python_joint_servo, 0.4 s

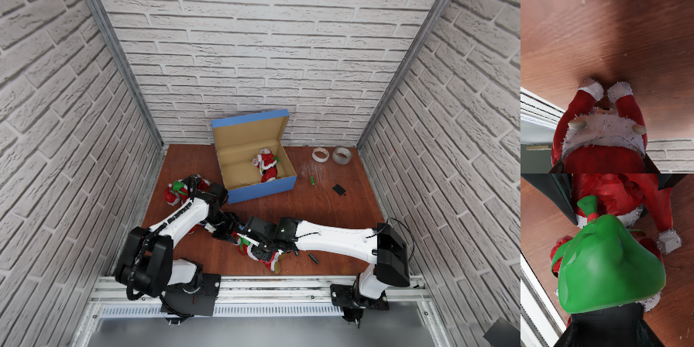R joints 75 101 77 -48 7 4, 126 70 111, 19 26 -95, 93 -36 9, 47. L joints -15 74 43 -58 35 -91, 163 161 91, -13 -56 -82, 97 -24 1, 46. Camera -135 83 886, 61 1 -79, 7 -100 4
right.servo_j([1.303, 1.762, 1.351, -0.841, 0.115, 0.064])
right.gripper.move(0.047)
left.servo_j([-0.256, 1.298, 0.757, -1.008, 0.604, -1.594])
left.gripper.move(0.046)

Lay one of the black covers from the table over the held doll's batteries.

right.servo_j([1.296, 1.771, 1.364, -0.850, 0.106, 0.064])
right.gripper.move(0.043)
left.gripper.move(0.043)
